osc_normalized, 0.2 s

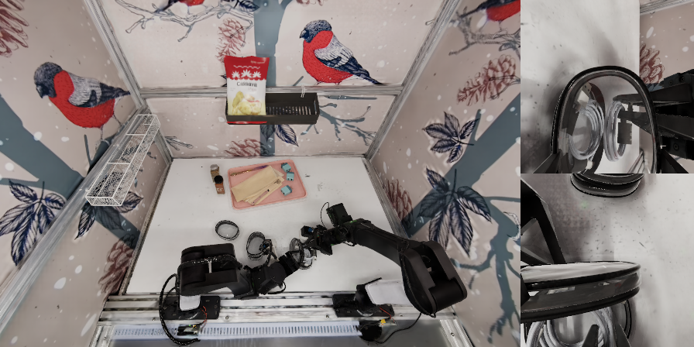R 202 -132 54, 3 67 -74, 100 -7 -2, 9. L 156 -79 59, 61 -72 -34, 4 -39 92, 71. Camera -122 56 887, 65 0 -76, -1 -100 -1

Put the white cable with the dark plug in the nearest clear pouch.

[-0.016, 0.032, -0.033, -0.001, 0.011, 0.008, 0.89, 0.000, 0.000, 0.000, 0.000, 0.000, 0.000, -0.43]
